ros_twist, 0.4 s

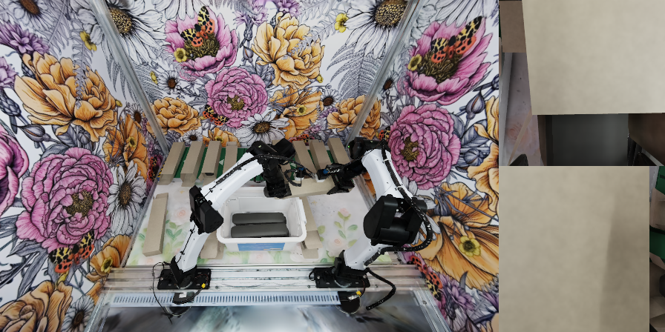R 299 -277 201, 12 44 -89, 97 13 20, 70. L 276 -73 215, 11 -29 -95, -99 -10 -9, 72. Camera -176 30 853, 67 2 -74, 0 -100 -3

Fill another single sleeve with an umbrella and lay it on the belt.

right_twist: {linear: {x: 0.000, y: 0.000, z: -0.001}, angular: {x: 0.01, y: 0.00, z: 0.00}}
right_gripper: {position: 0.064}
left_twist: {linear: {x: 0.033, y: -0.021, z: 0.053}, angular: {x: -0.65, y: -0.17, z: -0.11}}
left_gripper: {position: 0.073}
